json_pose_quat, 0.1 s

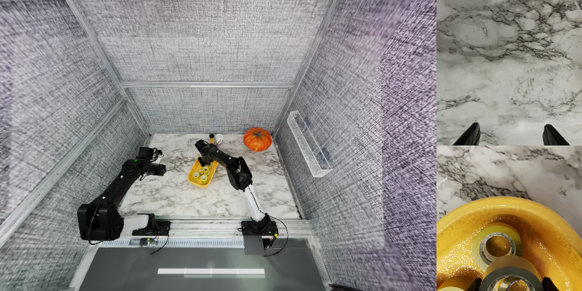R 413 22 52, 29 15 -95, 52 -85 3, 46. L 296 294 138, 40 -6 -91, -14 -99 0, 56. Camera -123 -70 878, 65 0 -76, 0 -100 0
{"right": {"position": [0.413, 0.022, 0.052], "rotation": [0.032, -0.949, -0.271, -0.160], "gripper": 0.046}, "left": {"position": [0.296, 0.294, 0.138], "rotation": [0.016, 0.976, -0.069, 0.207], "gripper": 0.056}}

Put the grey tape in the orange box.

{"right": {"position": [0.415, 0.026, 0.047], "rotation": [0.044, -0.948, -0.272, -0.157], "gripper": 0.032}, "left": {"rotation": [0.015, 0.976, -0.069, 0.207]}}
